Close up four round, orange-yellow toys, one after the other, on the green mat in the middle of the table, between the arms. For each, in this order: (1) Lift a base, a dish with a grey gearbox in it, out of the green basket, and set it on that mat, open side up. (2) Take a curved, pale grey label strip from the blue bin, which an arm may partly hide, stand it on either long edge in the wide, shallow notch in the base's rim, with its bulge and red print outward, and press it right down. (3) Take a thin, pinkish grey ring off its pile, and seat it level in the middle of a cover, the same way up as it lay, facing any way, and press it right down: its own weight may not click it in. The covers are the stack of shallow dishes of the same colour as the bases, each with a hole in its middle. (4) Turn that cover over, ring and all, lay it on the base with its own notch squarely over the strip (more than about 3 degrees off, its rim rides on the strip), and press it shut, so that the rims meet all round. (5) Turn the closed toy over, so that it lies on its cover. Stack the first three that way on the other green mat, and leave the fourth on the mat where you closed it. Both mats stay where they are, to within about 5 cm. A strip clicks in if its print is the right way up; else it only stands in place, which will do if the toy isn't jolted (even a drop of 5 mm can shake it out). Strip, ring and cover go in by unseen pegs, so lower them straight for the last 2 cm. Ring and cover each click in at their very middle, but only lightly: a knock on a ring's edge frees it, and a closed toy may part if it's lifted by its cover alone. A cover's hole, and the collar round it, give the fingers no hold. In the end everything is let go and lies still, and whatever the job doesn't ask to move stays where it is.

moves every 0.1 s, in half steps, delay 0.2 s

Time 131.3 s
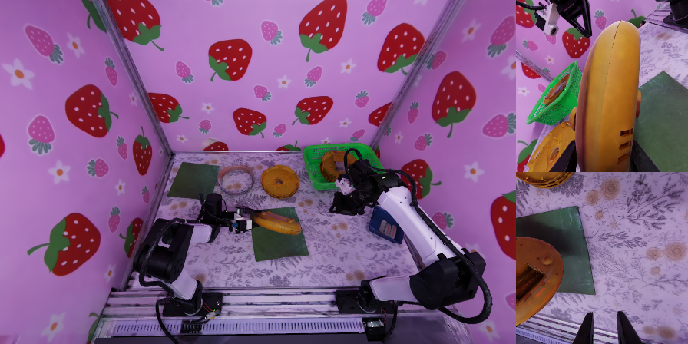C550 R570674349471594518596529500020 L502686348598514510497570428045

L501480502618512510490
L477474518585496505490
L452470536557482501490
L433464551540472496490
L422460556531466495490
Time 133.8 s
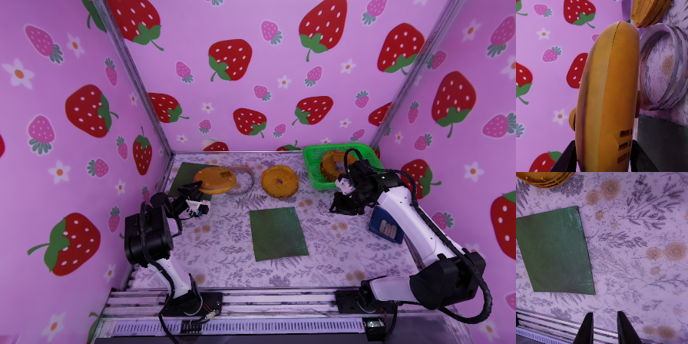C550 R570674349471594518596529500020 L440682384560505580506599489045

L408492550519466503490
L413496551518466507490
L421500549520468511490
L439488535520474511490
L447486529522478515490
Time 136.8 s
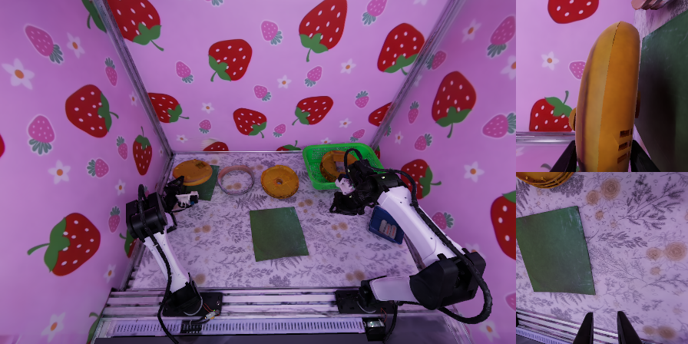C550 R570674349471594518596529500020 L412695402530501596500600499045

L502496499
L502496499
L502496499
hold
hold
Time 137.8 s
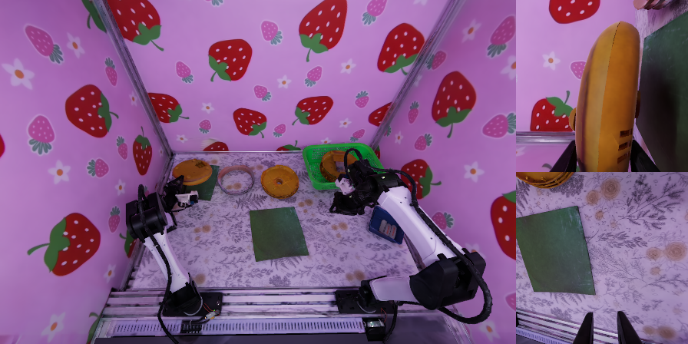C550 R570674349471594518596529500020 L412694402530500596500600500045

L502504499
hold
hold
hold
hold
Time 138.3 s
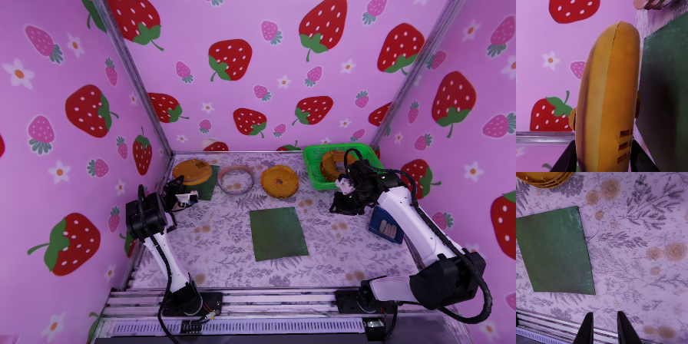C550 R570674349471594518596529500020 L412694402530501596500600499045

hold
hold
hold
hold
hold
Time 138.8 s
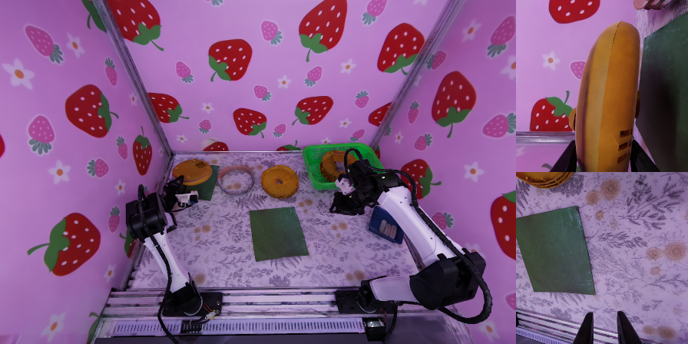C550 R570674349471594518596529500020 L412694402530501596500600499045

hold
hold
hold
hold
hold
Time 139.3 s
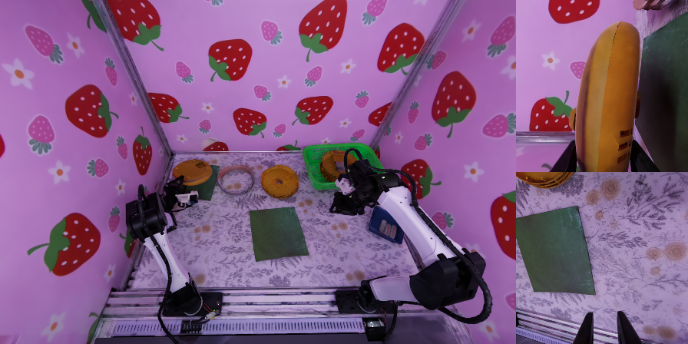C550 R570674349471594518596529500020 L412694402530501596500600499045

hold
hold
hold
hold
hold
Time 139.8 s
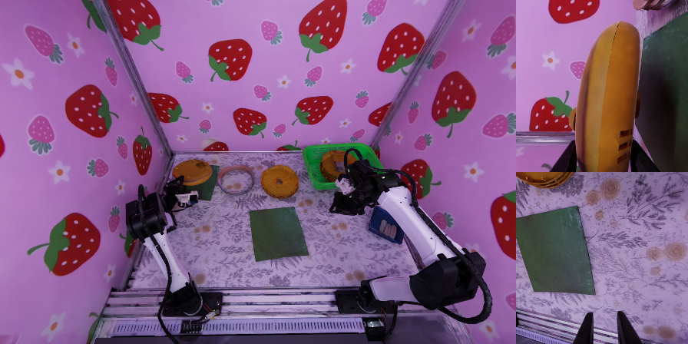C550 R570674349471594518596529500020 L412694402530501596500600499045

hold
hold
hold
hold
hold
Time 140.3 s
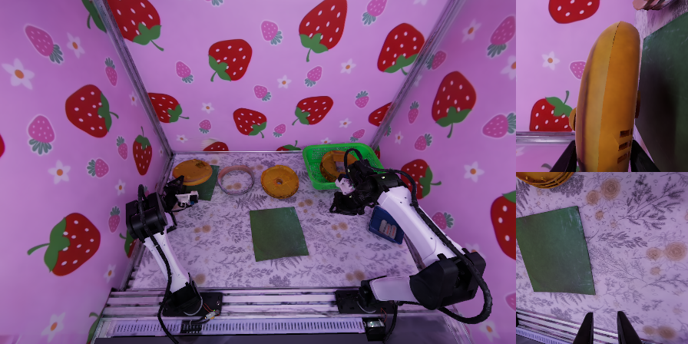C550 R570674349471594518596529500020 L412694402530501596500600499045

hold
hold
hold
hold
hold
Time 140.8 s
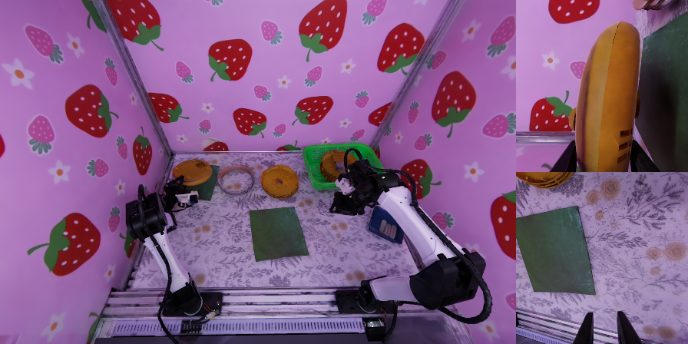C550 R570673349471594518596529500020 L412694402530501596500600499045

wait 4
L499514503
L498524505
L496528506
L495534509
L495532509
L496526511
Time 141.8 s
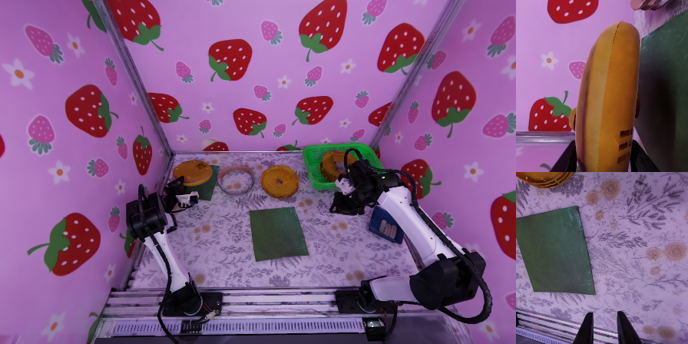C550 R570673349471594518596529500020 L412696402530501596500600499045

L495520509
L495520509
L494522507
L496522506
L496516506
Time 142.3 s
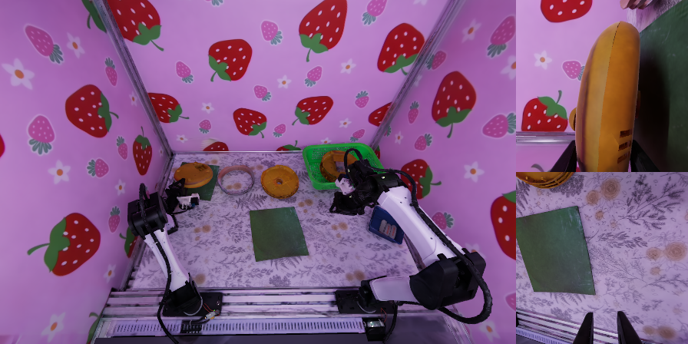C550 R570673349471594518596529500020 L412700402530502596500600498045

L496512506
L496510506
L496510506
L496512506
L496512506
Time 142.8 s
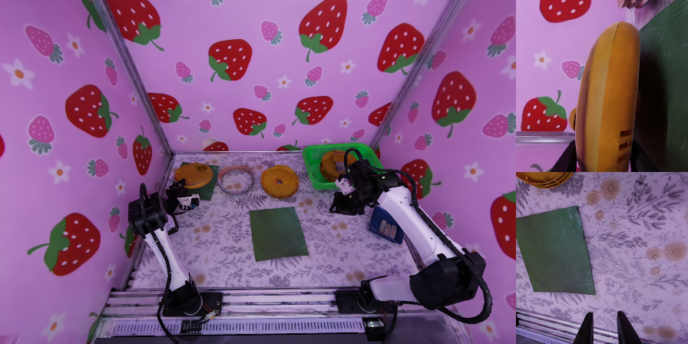C550 R570673349471594518596529500020 L412701402529501596500600499045

L497510503
L499508503
L500506500
L500506500
L500506500
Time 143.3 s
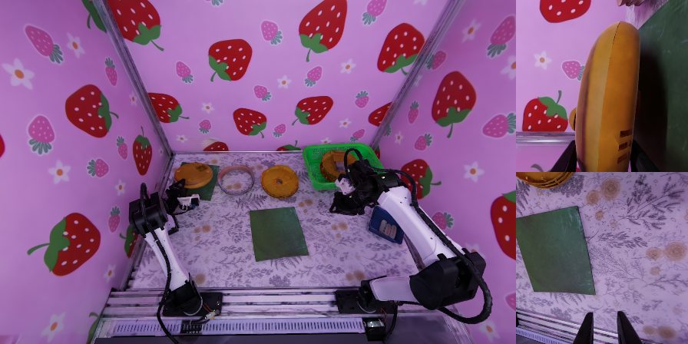C550 R570673349471594518596529500020 L411702403530500596499600500045

L500506500
L500506500
L500506500
L500506500
L500506500
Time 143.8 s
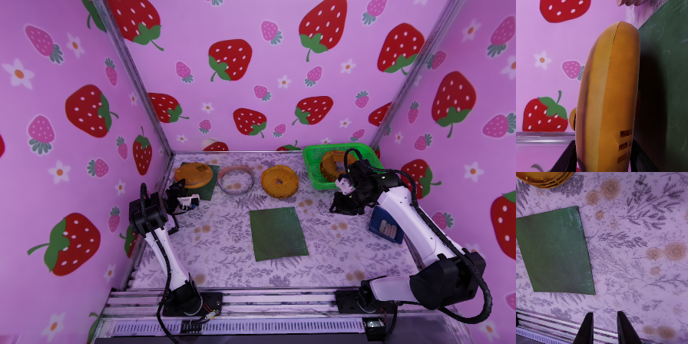C550 R570673349471594518596529500020 L411702403530500596499600500045

L498504501
L500504500
L500504500
L500504500
L497504499
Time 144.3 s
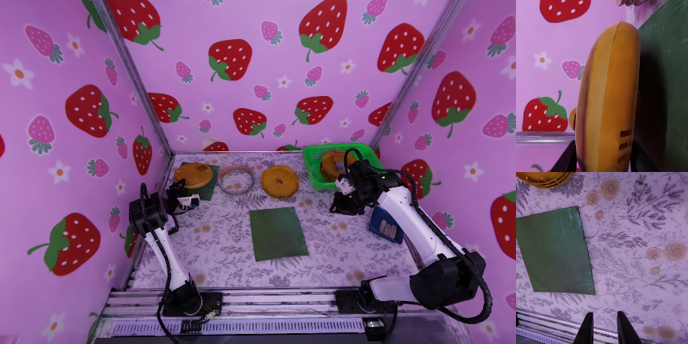C550 R570673349471594518596529500020 L411702403530500596499600500045

L498504501499500498518
L500504500499500498518
L500504500499500498517
hold
hold
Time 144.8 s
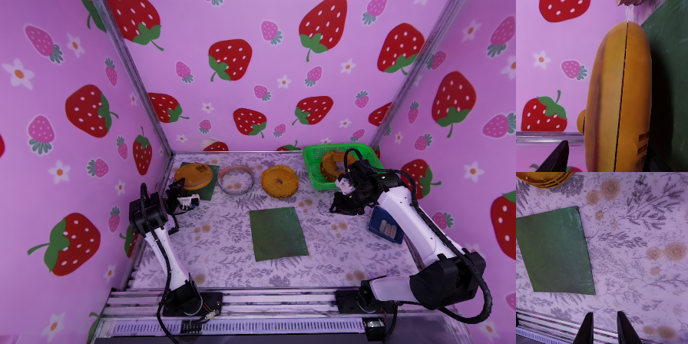C550 R570673349471594518596529500020 L411702403530500596500600500061

hold
hold
L503500497494502502500
L504502494491502504500
L505504491487500506500
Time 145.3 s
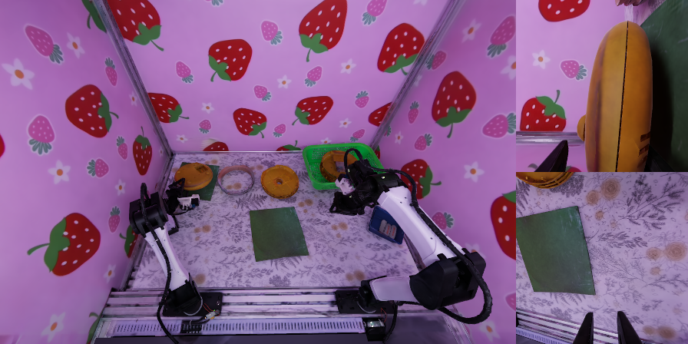C550 R570673349471594518596529500020 L411703403530500596500600499062

L506498489486502508500
L507500491483502507500
L506500493484502509500
L505500496484500509500
L505500496484500509500
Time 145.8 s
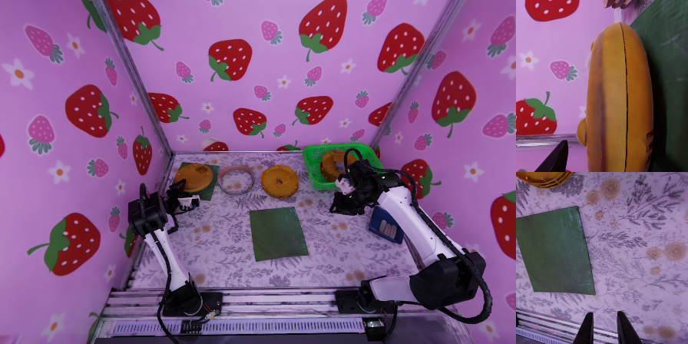C550 R570673349471594518596529500020 L412705403530509595499600491062

L503500497484500509500
L503502497484502509500
L504502498484502509500
L504502498482502510500
L503502497482500508500
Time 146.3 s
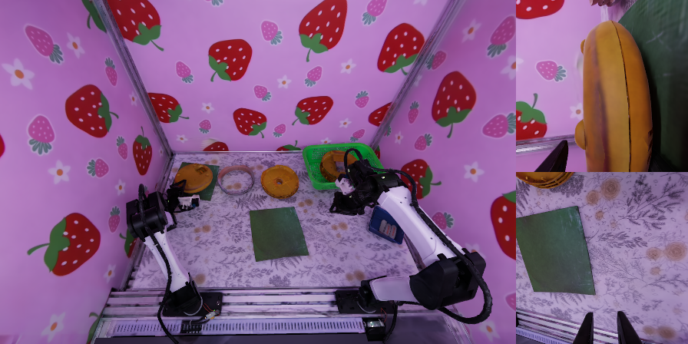C550 R570673349471594518596529500020 L411707402529518594496598482062

L502500495481500506500
L499498494483500505500
L498496490482500503500
L499494487482500503500
L500496485482500503500
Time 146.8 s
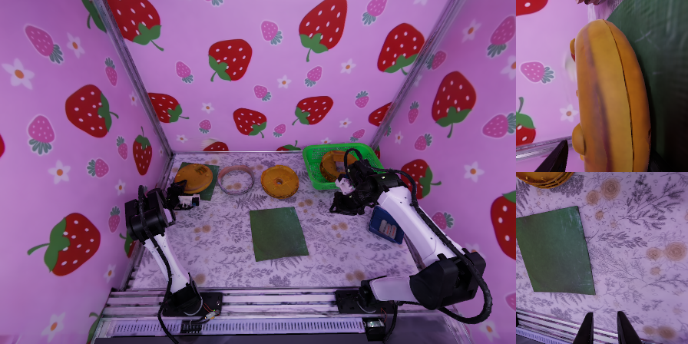C550 R570673349471594518596529500020 L411708403528528592493596473062

L498496481481502502500
L497496477482500499500
L496494471484500498500
L492492466485500496500
L490492463489500496500
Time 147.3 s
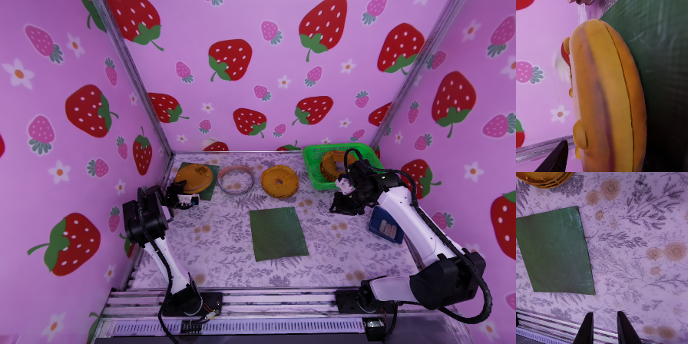C550 R570673349471594518596529500020 L411708401527537589493593464062

L491490465494500496500
L497488467
L502486469
L504486468498504496500
L504486468498504496500
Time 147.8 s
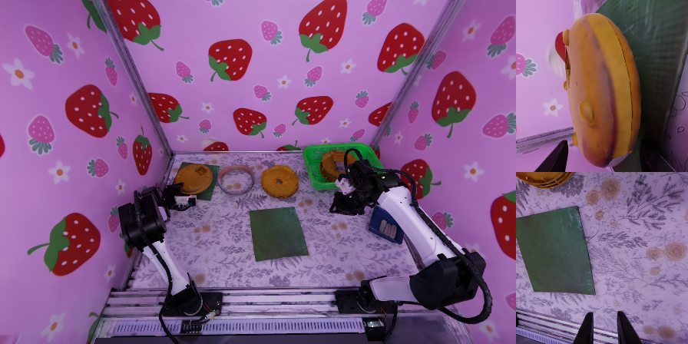C550 R570673349471594518596529500020 L408708397525541588496591459062

L506486473498506496500
L508488479499506498500
L512488482499508498500
L513488484499506498500
L513488484500506500500
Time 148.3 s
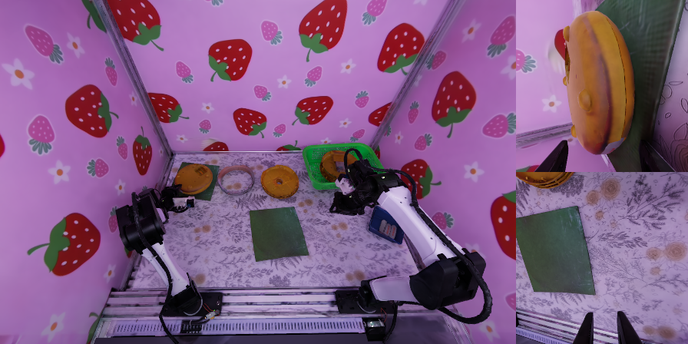C550 R570673349471594518596529500020 L407708395524541588498591458062

L511486484502506499500
L508488488502506499500
L506494493
L505502496
L504504498
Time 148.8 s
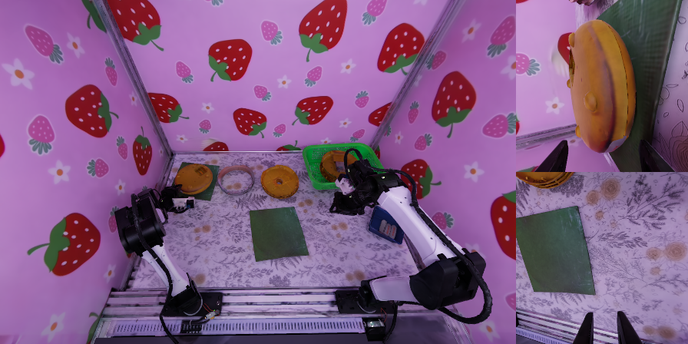C550 R570673349471594518596529500020 L408706393526541587497591459062

hold
hold
hold
R506504528501494491500 L498496494496500502500
R512506558503490481500 L495490489494500502500
R517510584502484473500 L494484485493500503500
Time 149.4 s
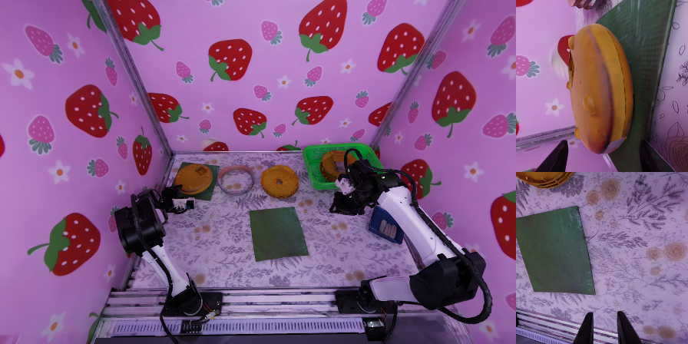C550 R570673349471594518596529500020 L408706393528541587497591458062

R522518591502482469500 L495478483491496499460
R526522587504480468500 L499480483488494497460
R529522581504480468500 L501484482487492495477
R529520583505480467500 L507488482482488488500
R528522586505480467500 L513492479478484483500
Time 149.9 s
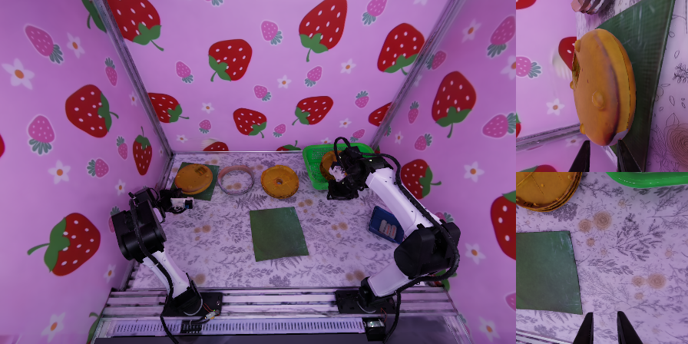C550 R571675365481596519598517509020 L409702390528544585497589455022

R528524586505480467500 L519494479475480478500
R528526586505478467500 L523494477474476474500
R529526588505478467500 L529496477473476472500
R530526589505478465500 L528496475470474471500
R532528589505480465500 L526496474471472473500
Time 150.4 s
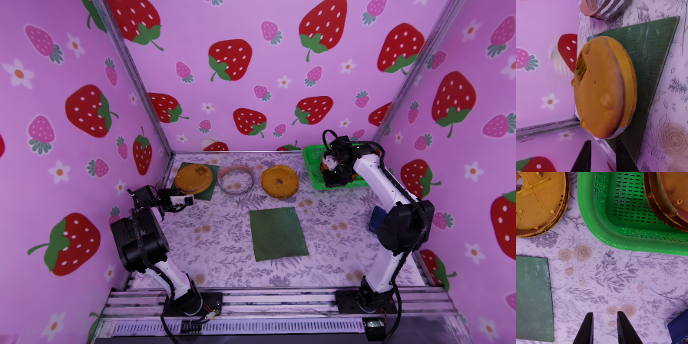C550 R574677383495597523598500522020 L411697386525550583509584447021

R531530587505480465500 L526498474471470473500
R532532584505480465500 L528500473471470473500
R532534584505480465500 L528500473471470473500
R533534586505482465500 L525500472471468473500
R532536584507482466500 L525500472472468475500
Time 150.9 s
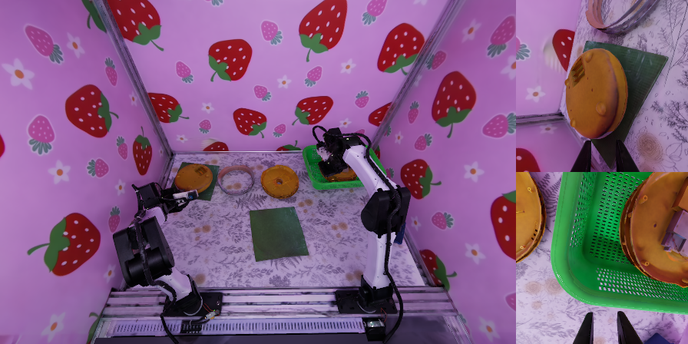C550 R576681401508595530593482533020 L417693382522557579527574439021

R531546578506482469500 L528498468468464472500
R530554574506484469500 L531494467466460471500
R525542557506488478500 L531490467464458468500
R517528539506494484500 L530484468464456468500
R512514519504498489500 L525480472465454469500
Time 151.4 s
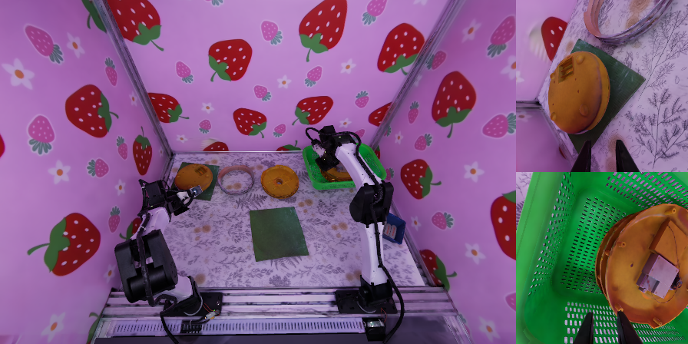C550 R580687416519591537585466541020 L425691376519566573548558434021

R510510513503500492500 L524478474465454469500
R510514509499500494500 L526480474463454470500
R509514505499500494500 L523480473463454470500
R506516504 L525480472461454471500
R506516504 L524480470461456471500
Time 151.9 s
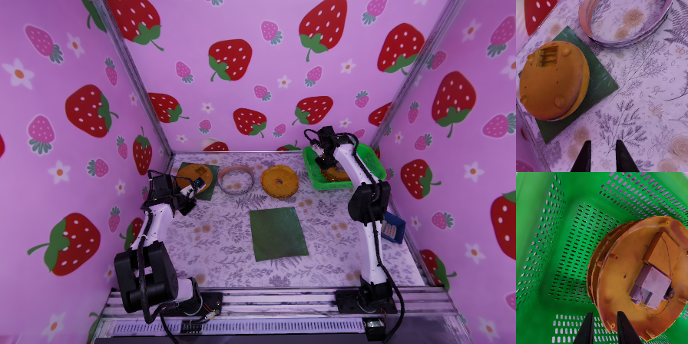C550 R581688419521589540582462542020 L431687371518575563570536438021

R504516500 L527478471461456471500
R502514499 L527482471461456471500
R501512497 L530488469458458473500
R501508497 L530492469456458473500
L530494469454458474500
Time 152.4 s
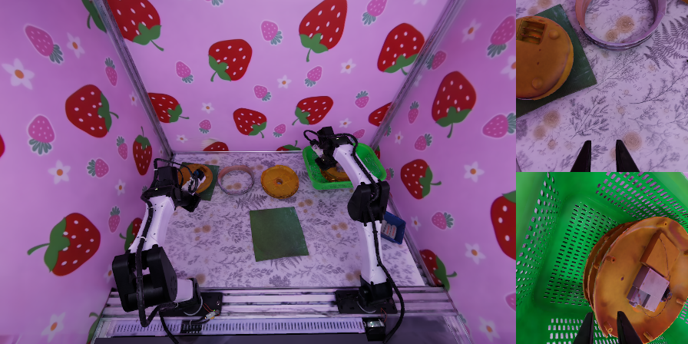C550 R582689420523589540581460542020 L438681366520584550588507453021

L532492469455456476500
L532490469456458480500
L529490472460462482500
L523494477463466485500
L511502484473476492500
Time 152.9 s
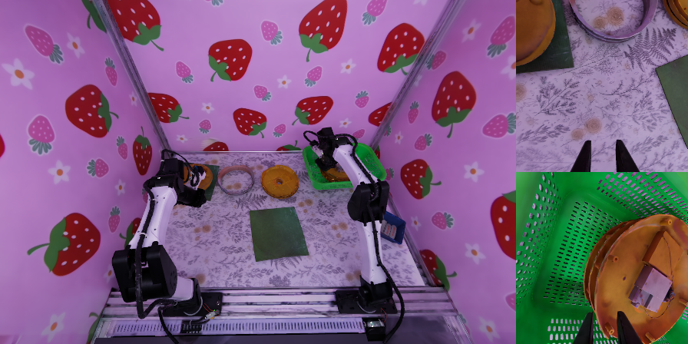C550 R582690420523589539581460542020 L445676361526590535595483474021

L512502486478480494500
L510500489481484495500
L515496494481484495500
L514494496482484495500
L515496494481484495500
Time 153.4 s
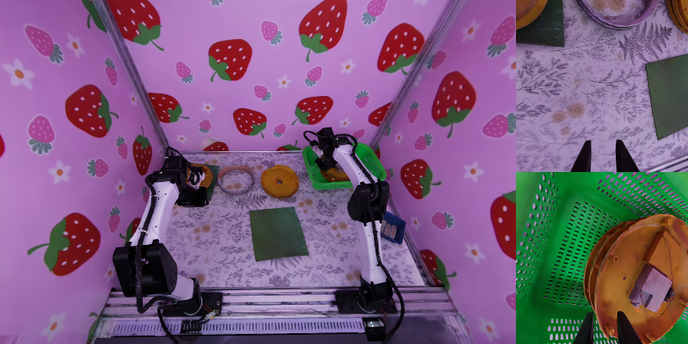C550 R582690420523589539581460542020 L448675358527593526596475490021

L513498494483486496500
L510500498486490497500
L506504499489494500500
L503504503492496501500
L502504506494498501500
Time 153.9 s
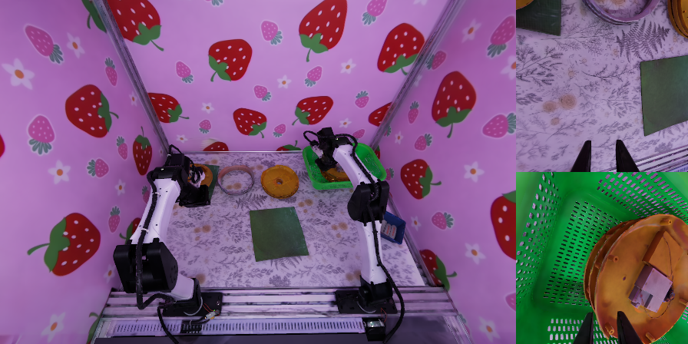C550 R582690420523589539581460542020 L450673356528593522596471499021

L501504506
L501504508
L501504506
hold
hold
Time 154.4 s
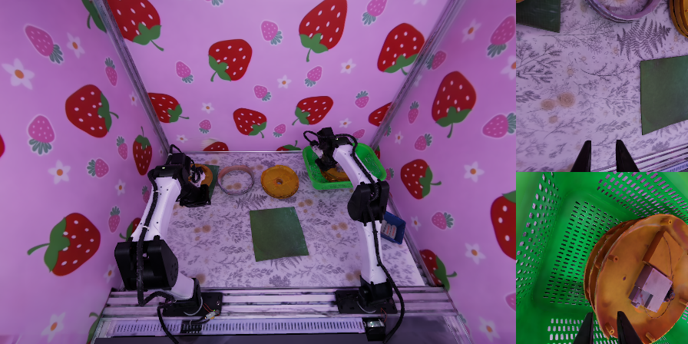C550 R582690420523589539581460542020 L451674356529594520596471501021

hold
hold
hold
hold
R498512501
R498524501
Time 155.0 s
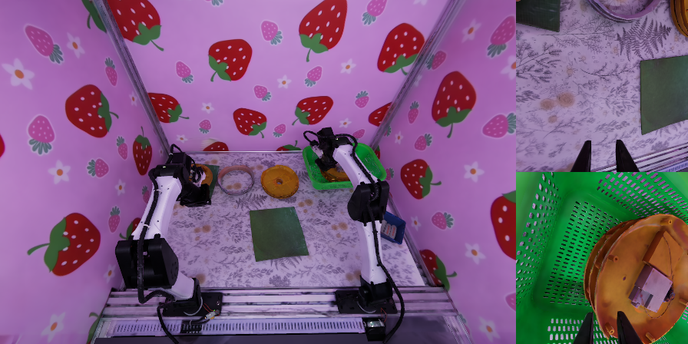C550 R582690420523589539581460542020 L451674356529594519596471501021

R498522501
R500514504
R500502511506500499500
R502500510506500499500
R505498511506500499500
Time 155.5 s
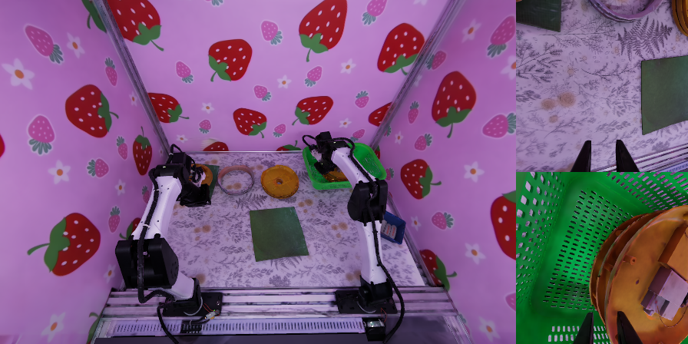C550 R582696419524590537581461543020 L451674356528594519596471501021

R507502510
R508502509
R506498508
R502496506
R502496504
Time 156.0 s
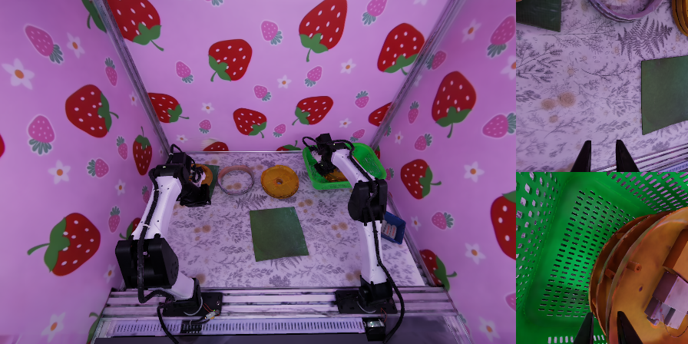C550 R583699420524589538581460543020 L451674357528594519596471501021

R501498502
R502496504
R502492504
R502492504
R502492504
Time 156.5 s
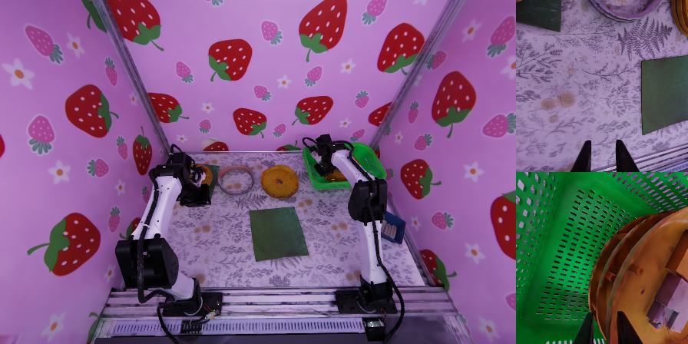C550 R583700420524589538581460543020 L451674357528594519596471501021

R501492502
R501492502
R501492502
R501492502
R501492502
R501494502
R501492502
R500494500
R501492502
R501494502
R501494502503500501480
R501494502503500501480
R500494500503500501494
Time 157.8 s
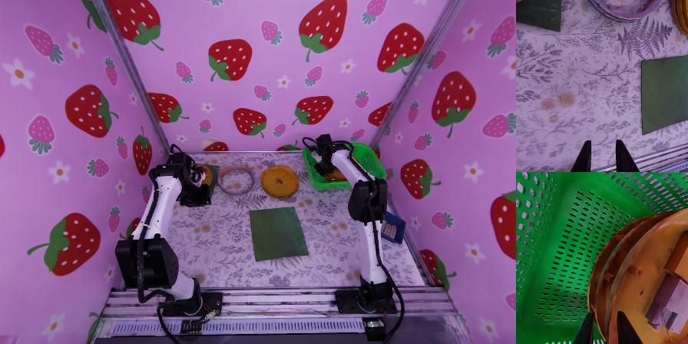C550 R583700421524589539581460543020 L451674357528594519596471501021

R497498497
R497498497
R497498497
R497498497
R497498497
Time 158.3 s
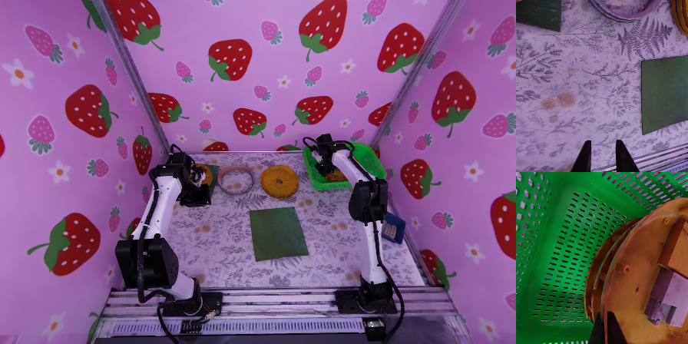C550 R584699421524589540581459542003 L451674357528594519596471501021

hold
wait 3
R501474493
R502450484
R502420480
R503392481
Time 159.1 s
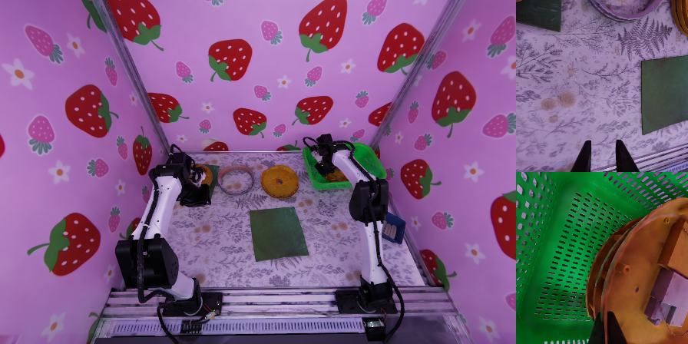C550 R584699420523589539581460543003 L451674357528594519596471501021

R504404494506502499497
R505434496506502498497
R506472493
R506494493
R506494499
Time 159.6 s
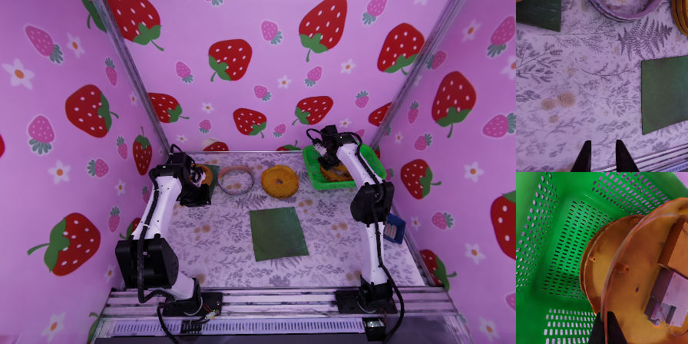C550 R584685418522589540581461543003 L451674357528594519596471501021

R505492502
R504492505
R505492507
R505492507
R504498505
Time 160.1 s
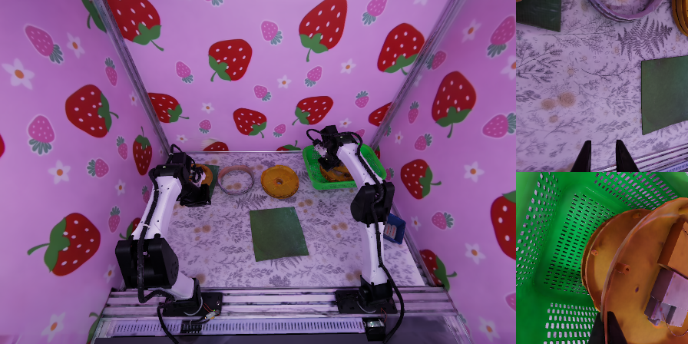C550 R584686417522590538581461543003 L451674357528594519596471501021

R503502503
R503504501
R501506502
R500506500
R498506501
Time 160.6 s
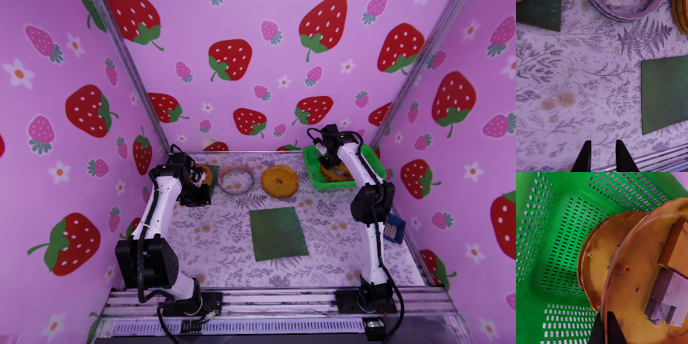C550 R584684417524589540581460542003 L451674357528594519596471501021

R498506501
R498506501
R498506501
R498506501
R481496480498494494497
R460488458493488490497
R448478444492486486497
R439458435496482485497
R445446428498484486497
R459448424497486484497
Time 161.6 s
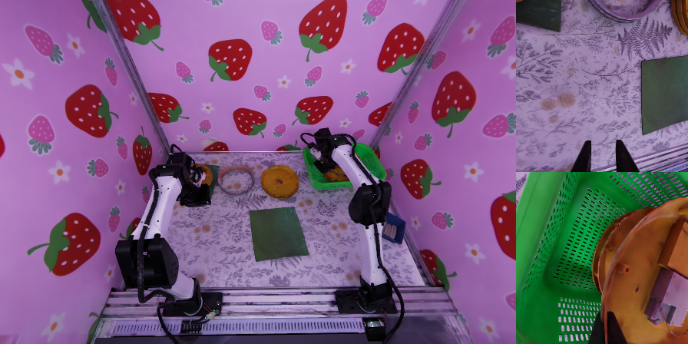C550 R578686413526589537577458548003 L451674357528594519596471501021

R459458426499490483497
R459472424498492486497
R457482421498494486497
R453484420500496489497
R454484424503500492497
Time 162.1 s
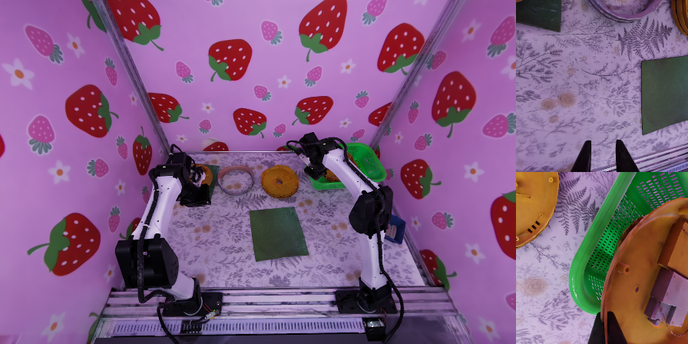C550 R565680400529587539568452556003 L451674357528594519596471501021

R454486424506502493497
R476486445504504494497
R475490448506506498497
R471494447508508499497
R461498434509508501497
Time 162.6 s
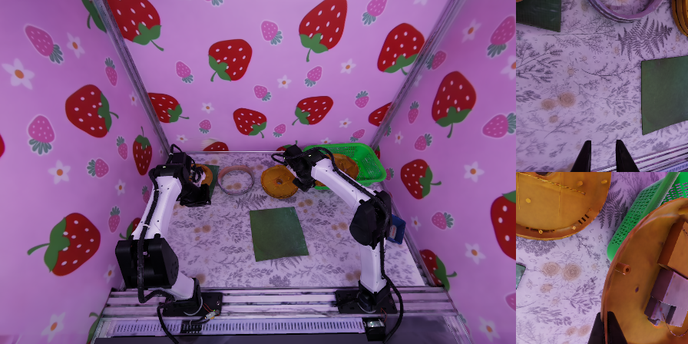C550 R553680388530586542563449558003 L451674357528594519596471501021

R470492450509506501497
R466494451510506502497
R466498451511510504497
R462504442511512504497
R472500455508508503497
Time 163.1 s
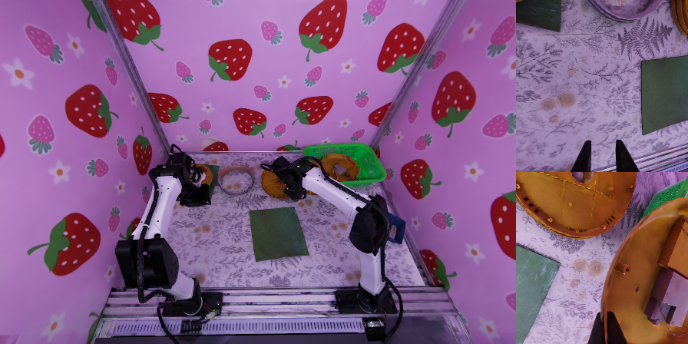C550 R543682378530585544565448556003 L451674357528594519596471501021

R469500453509508505497
R469502453509510507497
R462508442508510508497
R474504455506508504497
R471506454504508505497
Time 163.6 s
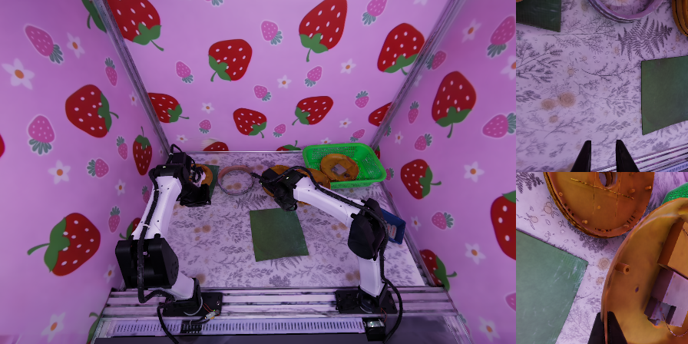C550 R534686369528584546569449552003 L451674357528594519596471501021

R471514454504510505497
R463524444502510504497
R453536437501508502497
R453546435498508501497
R457554440496510500497
